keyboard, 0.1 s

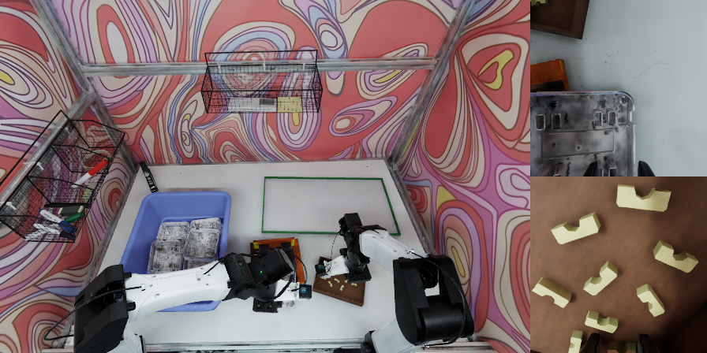R 251 855 337, 9 100 0, -9 1 100, 23. L 17 782 250, 38 92 11, -10 15 -98, 26. Camera 873, -2 75 66, 100 3 0

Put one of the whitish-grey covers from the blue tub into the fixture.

L> a1 f10 s6 i3 j1 x1
